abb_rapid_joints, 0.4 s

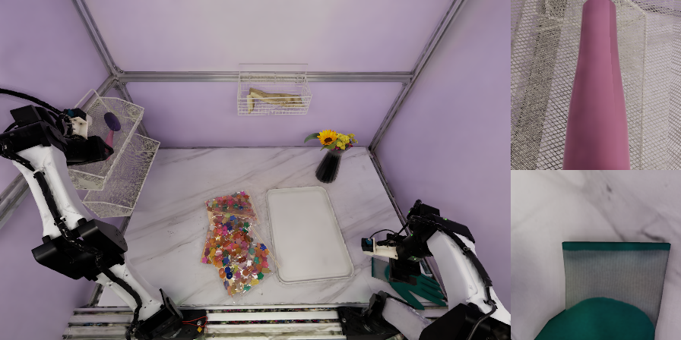R joints -28 65 46 -72 3 -98, 137 -377 92, -3 -2 -100, 94 -33 -2, 91. L joints 36 113 134 -76 25 17, 414 512 320, 67 -4 -74, 11 -98 16, 26. Camera -54 58 795, 64 -1 -77, -1 -100 1
T_ROB_R: MoveAbsJ [-28.1,64.5,46.2,-72.3,2.5,-97.6], vmax, fine, tool0;
T_ROB_R: g_MoveTo 90.9;
T_ROB_L: MoveAbsJ [35.7,112.7,134.0,-76.1,25.2,16.9], vmax, fine, tool0;
T_ROB_L: g_MoveTo 26.0;

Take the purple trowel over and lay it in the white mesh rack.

T_ROB_R: MoveAbsJ [-28.2,66.1,41.0,-65.3,2.2,-97.7], vmax, fine, tool0;
T_ROB_R: g_MoveTo 91.9;
T_ROB_L: MoveAbsJ [35.5,112.1,132.9,-75.7,24.8,16.6], vmax, fine, tool0;
T_ROB_L: g_MoveTo 46.1;
